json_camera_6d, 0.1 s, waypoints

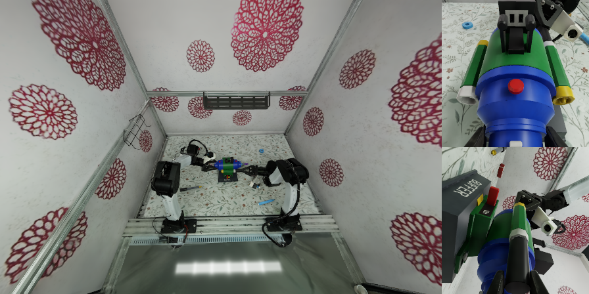R 152 160 879, -100 -5 5, -3 -34 -94, 21. L -41 126 900, 91 24 35, 5 76 -65, 51. Camera 878, 0 -65 -76
{"right": {"position": [0.152, 0.160, 0.879], "rotation": [-0.063, 0.939, -0.338, -0.026, -0.340, -0.940], "gripper": 0.021}, "left": {"position": [-0.041, 0.126, 0.900], "rotation": [0.422, -0.605, -0.675, 0.055, 0.760, -0.647], "gripper": 0.051}}

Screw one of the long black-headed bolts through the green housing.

{"right": {"position": [0.150, 0.160, 0.878], "rotation": [-0.067, 0.864, -0.500, -0.012, -0.501, -0.865], "gripper": 0.010}, "left": {"position": [-0.040, 0.126, 0.900], "rotation": [0.420, -0.607, -0.674, 0.050, 0.757, -0.651], "gripper": 0.010}}
